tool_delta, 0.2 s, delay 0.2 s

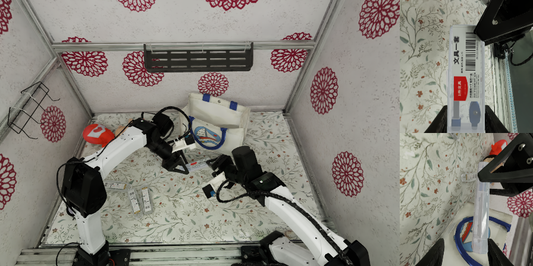R 41 688 390, -64 57 51, -39 -82 42, 52. L -62 705 403, 68 68 -28, 7 -44 -90, 40. Camera 892, -1 77 63, 100 1 0

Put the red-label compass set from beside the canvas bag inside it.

R492518535496496499499 L500501500500500500460
